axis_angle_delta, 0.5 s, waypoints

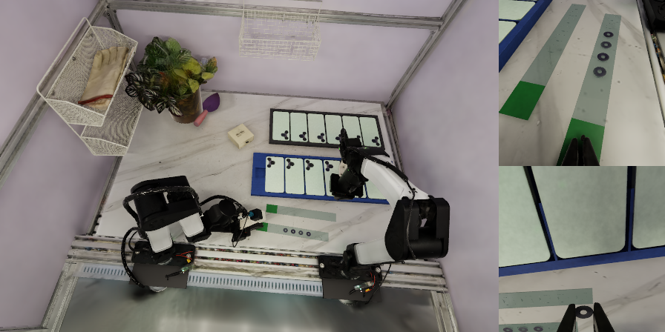R 227 -271 72, -3 0 -100, -12 -99 1, 13. L 118 -3 14, 16 -86 -49, -98 -18 -1, 2. Camera -158 34 919, 49 1 -87, 7 -100 2

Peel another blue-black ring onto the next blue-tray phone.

right position: 8.5 -4.1 0.7; rotation: 0.21 -0.69 0.70 2.5; gripper: 0.7
left position: -0.1 0.3 -0.5; rotation: 0.87 0.39 -0.30 1.3; gripper: 0.4
